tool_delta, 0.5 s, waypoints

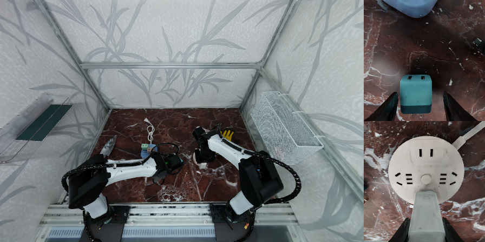R 124 727 293, 1 100 -3, 100 -1 6, 42. L -120 767 244, -15 95 27, 87 0 50, 61. Camera 797, 0 77 64, 100 0 0

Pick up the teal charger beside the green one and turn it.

R500499497500500500501 L500493511502500501495
